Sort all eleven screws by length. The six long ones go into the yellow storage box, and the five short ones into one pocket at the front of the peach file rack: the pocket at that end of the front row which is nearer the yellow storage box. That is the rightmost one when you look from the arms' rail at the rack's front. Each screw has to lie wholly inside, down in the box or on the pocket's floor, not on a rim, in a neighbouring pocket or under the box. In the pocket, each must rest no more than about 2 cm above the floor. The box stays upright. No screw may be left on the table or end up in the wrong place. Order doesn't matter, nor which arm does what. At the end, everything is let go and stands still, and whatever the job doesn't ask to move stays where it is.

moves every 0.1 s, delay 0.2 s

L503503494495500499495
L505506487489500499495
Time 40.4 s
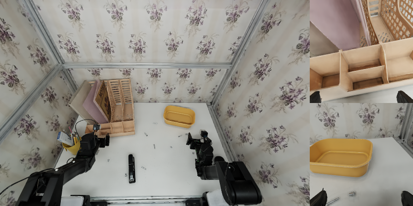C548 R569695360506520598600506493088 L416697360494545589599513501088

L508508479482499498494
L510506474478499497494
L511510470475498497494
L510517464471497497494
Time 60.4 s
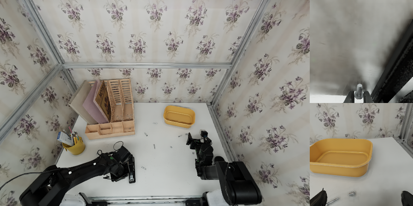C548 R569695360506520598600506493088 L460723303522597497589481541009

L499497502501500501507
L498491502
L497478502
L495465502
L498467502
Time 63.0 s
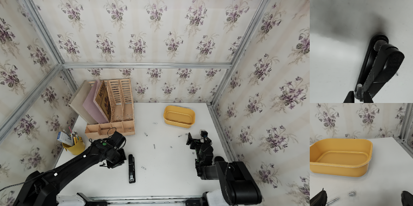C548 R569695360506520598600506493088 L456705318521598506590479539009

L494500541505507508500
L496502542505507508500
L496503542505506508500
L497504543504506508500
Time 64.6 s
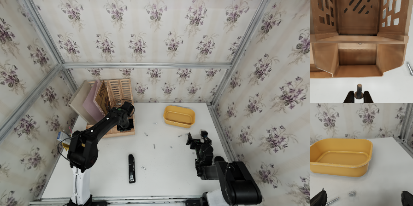C548 R569695360506520598600506493088 L457704372503598522598494516009

L496524514500501506500
L497524515501501505500
L498521514502501504500
L498519512502500503500
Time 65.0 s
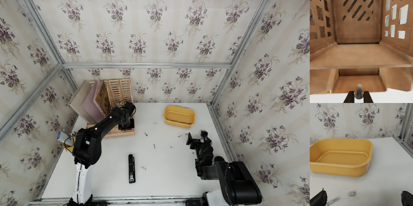C548 R569695360506520598600506493088 L457709375499598520599498514009

L498518511502500502500
L498519510
L498521510
L498520508
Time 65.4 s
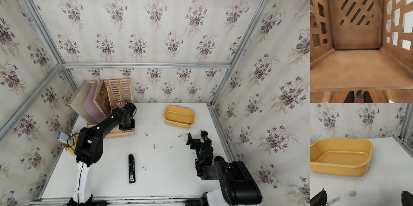C548 R569695360506520598600506493088 L457711377498598521599499513009

L498519507501499503514
L497516505
L497515504
L497515504500499502494
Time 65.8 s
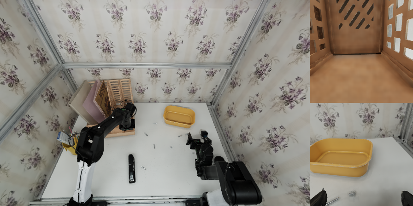C548 R569695360506520598600506493088 L457713379499598522599499513018

L498515503499499502495
L497515502499499502494
L497513502
L498507502
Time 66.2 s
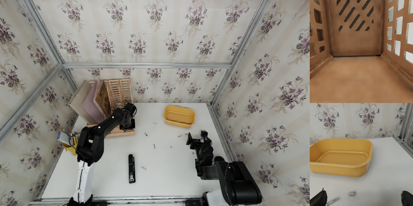C548 R569695360506520598600506493088 L457714379498597522599499513017

L499503501
hold
L499502499
L499502498
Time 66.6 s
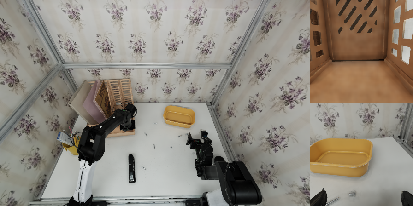C548 R569695360506520598600506493088 L456716380497597522599500513015

L500502498
hold
hold
hold
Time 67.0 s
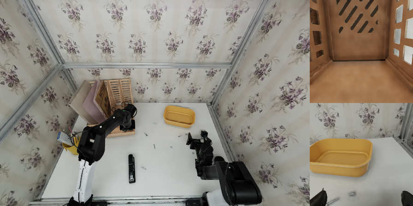C548 R569695360506520598600506493088 L456717380496597522599501513015

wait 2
R497502502496502503495 L500492497
R495505503492503506495 L500484494
R491507506486506510494 L499474487
R490507508483509513494 L498464482501501500500
R490513507479511514494 L495456474503501499500
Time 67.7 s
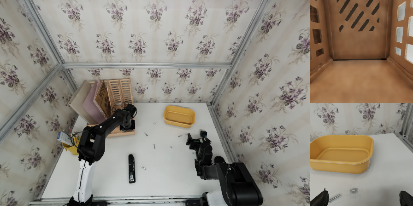C548 R568697360506525597599508492083 L456717379496598521599501513015

R492522503476514515494 L493450469505501499500
R493527500474516514494 L489453466505501499513
R494526498474517514494 L486459465505501499513
R494525498475518513494 L483466465504501499508
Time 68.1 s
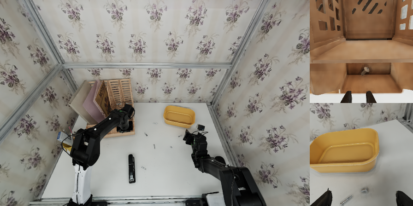C548 R563697364509540591597518483074 L453709371496598521599502513018

R495527497474519512494 L482469465504502500500
R494527496475520511494 L480469468505502499500
R493524495475521509494 L477469469505502499500
R494523494476522508494 L476470469505502499500
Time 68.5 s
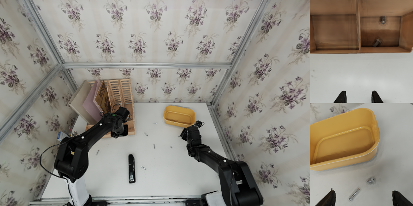C548 R560701367514560579590525465065 L448701359496598522599501513027

R494521493477523507494 L477471468505503500500
R495521492477524505494 L478474465504503500500
R495520491477524504494 L478475464504503500500
R496519491478525502494 L478476464503503500500
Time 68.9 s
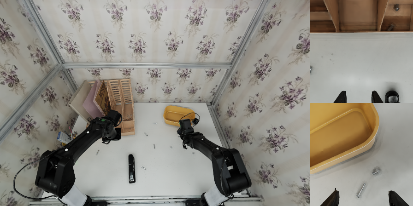C548 R555706370520576561579524444056 L440695349496597525599501514027

R496519489478525501494 L477476464503503500500
R497519488478526499494 L478477463502504500500
R497519487478525498494 L478478461502504500500
R501523485480522497494 L479479460501504500500
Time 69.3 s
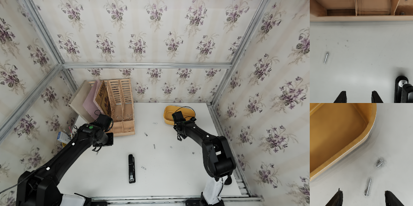C548 R551710373526587541564517425048 L432688339495596528599501514027

R504525483483518496494 L479480460501504499500
R507519480487512496494 L479481459501505499500
R506511483491507496494 L480483460501505499500
R504502487494504497494 L489488469500505499500
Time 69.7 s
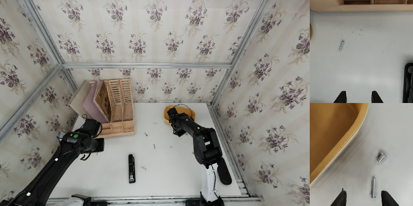C548 R549717374531592523548506412039 L424682328495595531599501515027

R503500491496502497494 L492490473499506499500
R503500492496502497495 L493492476499506499500
R503500492496501497500 L492491476500505499500
R503500493496501497500 L494490478501504499500
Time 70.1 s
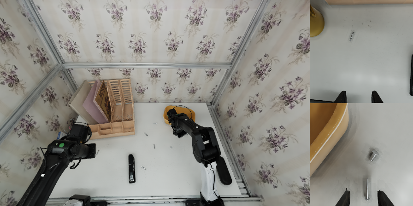C548 R550718372533593519544503410030 L418678319494595531599501514027

R502501495497500497500 L497492481501505499500
R502501497 L498494485501504499500
R501501499 L499494487501504499500
L499494488501504499500
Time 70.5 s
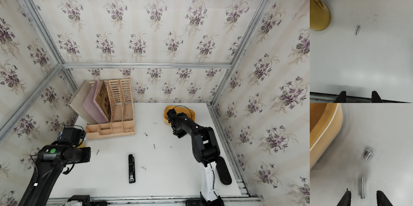C548 R550718370534593516544499410029 L415676314494595532599502514027

L500494488501504499500
L500493488502504498500
L501493490502504498500
L502493493502504498500
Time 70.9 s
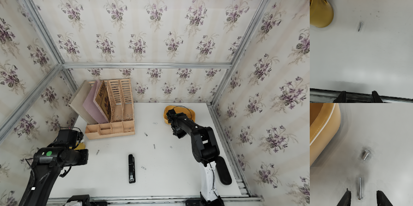C548 R551719370535592515544498410029 L413676311494595531599502513027

L504495496502504499500
L504494497503503499500
L504494498503503499500
L504494498503503499500
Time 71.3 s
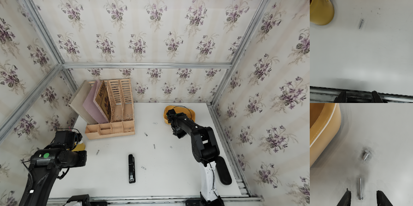C548 R551718370536592515544498410029 L412675310494595530599502512027

L504495498503503499500
L503496499
L502497500
L501499501
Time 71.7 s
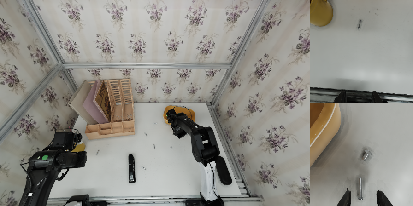C548 R551719370536592515544498410029 L413675309496595532599501510027

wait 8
R499505501
R497510502
R497510502
R499510502
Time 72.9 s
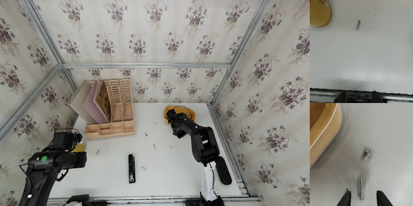C548 R550719370535592515544498410029 L413674309496594533600501509027

R501509502
R502509501
R503511500
R504512497
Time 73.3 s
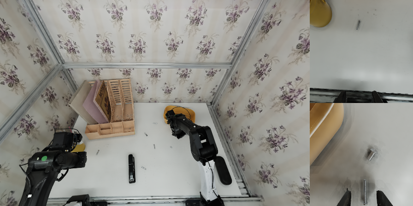C548 R549722371535592516544499410029 L413674309496594533600501509027

R504514496
R505513494
R505511494
R505509493
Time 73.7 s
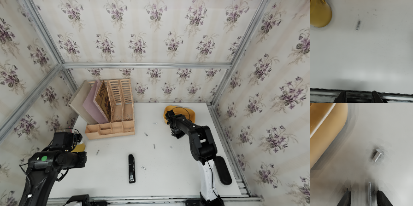C548 R549724373535592517544500410029 L413674309496594533600501509027

R505509493
R505509493
R505509493
R504509493
R503509493
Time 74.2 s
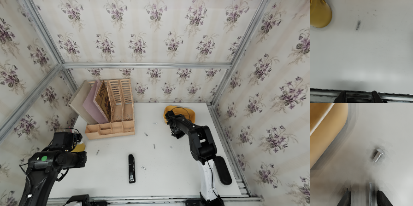C548 R549724373535592518544500410029 L413674309496594533600501509027

R503509493
R503509493
R503509493
R503509493497501501500
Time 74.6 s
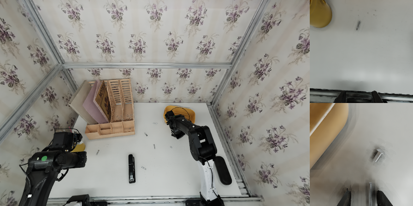C548 R549724373536592518545500411029 L413674309496594533600501509027

R503509493497501501500
R503509493497500501500
R504504494497501501495
R506500494497501501495
R506500495497501501494
R505500496498500501494
R505500496498500501494
R503500495498500501494
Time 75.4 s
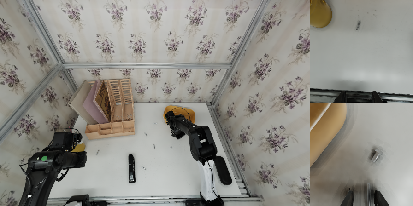C548 R550724372536592518544500410022 L413674309496594533600501509027

R503500495498500501494
R503500495497500501494
R503500495497500501495
R502500495497500501495
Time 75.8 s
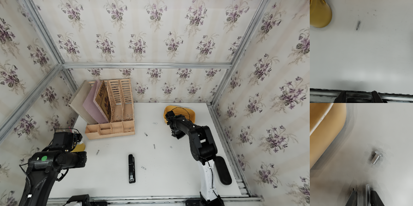C548 R550724372536591518544500410013 L413674309496594533600501509027

R502500495498500501495
R502500494498500500495
R502500494
R501500495
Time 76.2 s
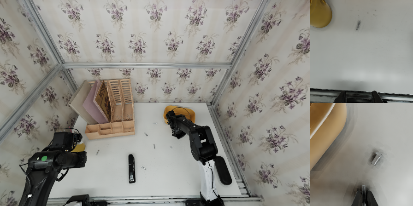C548 R550724373535592518544501410003 L413674309496594533600501509027

R500500496
R500500496
R500495496498500500507
R499489497
R496476498
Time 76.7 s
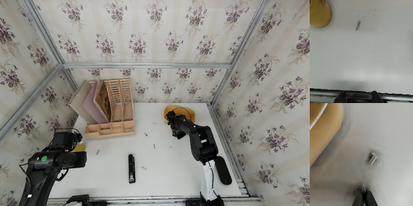C548 R551724372535592517544499410003 L413674309496594533600501509028

R492464500
R491464506504500501500
R492468513508501501500
R492475515509501501500
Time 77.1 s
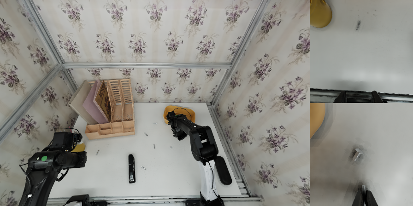C548 R552722367536593509544491411003 L413674309496594533600501509028

R492481515509501501500
R492481517510500502500
R491482518510500502500
R492483517510500502500
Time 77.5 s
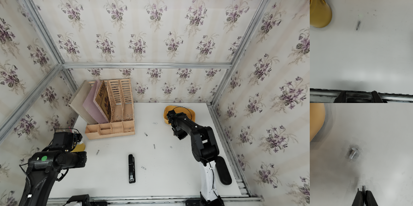C548 R552719366537593508544490411003 L413674309496594533600501509028

R494487514508500501500
R497494509505500500500
R500499505
R502501502
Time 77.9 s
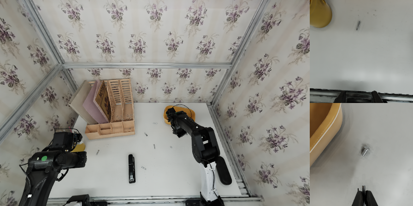C548 R549715370534593514544497410003 L413674309496594533600501509028

R502501501
R502501500
R501501500
R501502499
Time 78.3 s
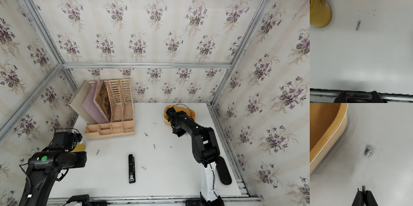C548 R549714371535592516544499410003 L413674309496594533600501509028

hold
R500502499
R500502499
R501502499
R500502499
hold
R500494502500498501500
R500485505501495501500
R501475514503488503500
R504466521505482504500
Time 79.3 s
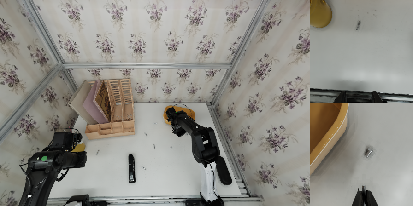C548 R549714371535592516544499410003 L413674309496594533600501509028

R505462529507477505500
R507461536509474506500
R506468541508471505500
R504475543507469505500
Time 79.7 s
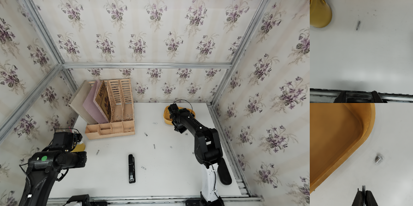C548 R551707376530592524557503418003 L413674309496594533600501509028

R502483545506468504500
R501493546505467503500
R501511544501467502500
R500526541499466501500
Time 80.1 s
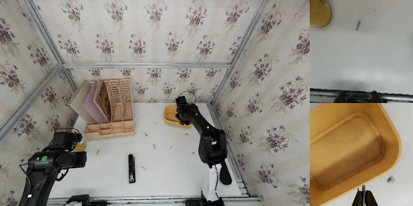C548 R554698389520591538576511435003 L413674309496594533600501509028

R499535538497467501500
R498535534498470501500
R496524526500477502500
R495521521501480502500
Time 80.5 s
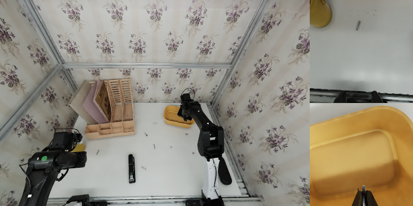C548 R557704400509592539591509458003 L413674309496594533600501509028

R495518519501483502500
R496518521501485503500
R498520518500488503500
R499516511500491503500
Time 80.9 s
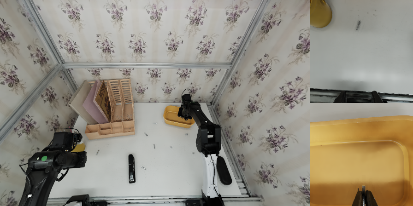C548 R557710405503592539596507474003 L413674309496594533600501509028

R498515507500493503500
R497513505500495503500
R497515506501495503500
R497518506501496503500
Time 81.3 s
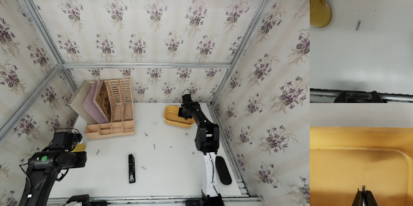C548 R557714408501592538598507481003 L413674309496594533600501509028

R497519507501496503500
R498522505500496504500
R498522503499497504500
R498519502499497504514
